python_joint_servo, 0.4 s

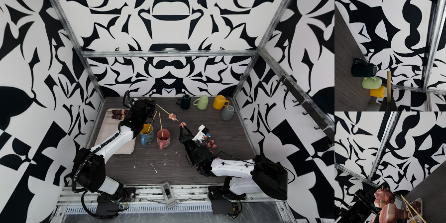R joints 60 75 27 61 42 54, 274 -56 272, 94 29 16, 27 -40 -87, 17. L joints -26 86 64 9 -7 -86, 445 105 280, 91 -33 -26, 20 -18 96, 3. Camera -128 41 909, 62 -2 -78, -2 -100 1
right.servo_j([1.047, 1.314, 0.465, 1.057, 0.735, 0.944])
right.gripper.move(0.017)
left.servo_j([-0.456, 1.506, 1.114, 0.155, -0.127, -1.494])
left.gripper.move(0.003)

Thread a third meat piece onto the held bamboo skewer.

right.servo_j([1.049, 1.310, 0.478, 1.072, 0.729, 0.942])
right.gripper.move(0.014)
left.servo_j([-0.462, 1.507, 1.113, 0.157, -0.125, -1.494])
left.gripper.move(0.000)
